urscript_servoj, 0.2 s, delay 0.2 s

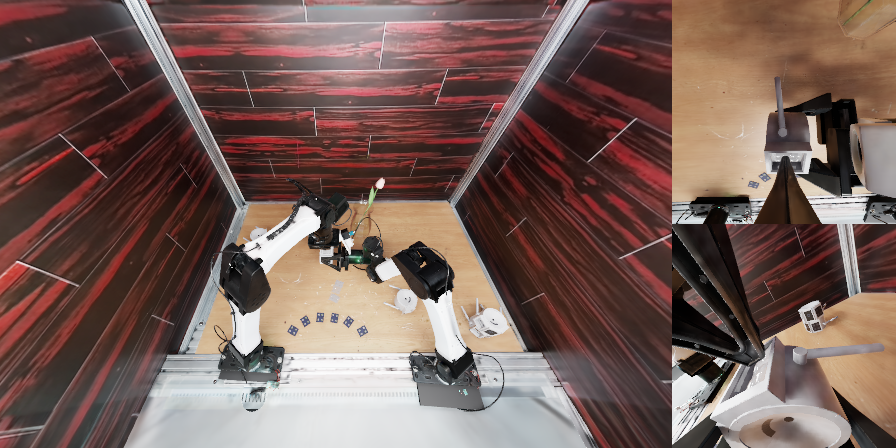R joints 33 132 61 71 -56 28, 336 90 107, -1 100 -1, 88 0 -47, 72. L joints -35 113 107 -77 -5 -35, 337 90 166, 15 1 -99, 1 -100 0, 0. Camera -58 26 795, 63 4 -78, 5 -100 -1
servoj([0.5835, 2.2980, 1.0631, 1.2419, -0.9841, 0.4948]) # right
rq_move(61) # right
servoj([-0.6066, 1.9641, 1.8687, -1.3511, -0.0810, -0.6086]) # left
rq_move(255) # left

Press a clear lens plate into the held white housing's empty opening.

servoj([0.5828, 2.2974, 1.0632, 1.2453, -0.9796, 0.4964]) # right
rq_move(172) # right
servoj([-0.6122, 1.9568, 1.8482, -1.3344, -0.0778, -0.6076]) # left
